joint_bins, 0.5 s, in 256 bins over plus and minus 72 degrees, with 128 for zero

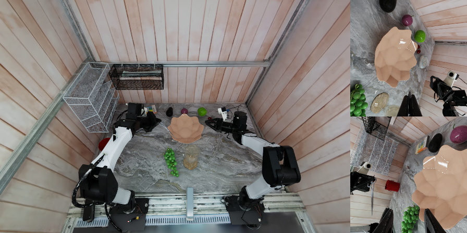R joints 2 93 52 17 -58 42, 398 -144 195, 44 87 -22, 30 -38 -88, 40. L joints -10 85 74 -32 32 -57, 385 146 242, 51 -63 -59, 28 -53 80, 4. Camera -116 62 891, 63 -1 -77, -2 -100 0

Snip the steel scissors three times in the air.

133 139 134 149 116 154 108 124 140 124 155 146 118 0
